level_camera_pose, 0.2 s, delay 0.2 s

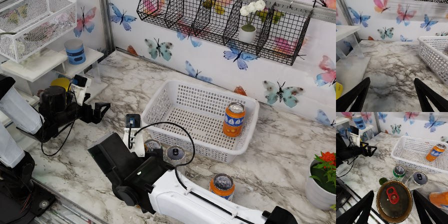R -76 611 495, -1 55 83, 100 2 0, 84. L -243 723 823, 56 26 79, 82 -4 -57, 93. Camera 823, 0 69 73, 100 0 0
R481653374499555583600502500084 L439681456556526579582496443093

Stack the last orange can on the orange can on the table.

R481646373502560580600499499085
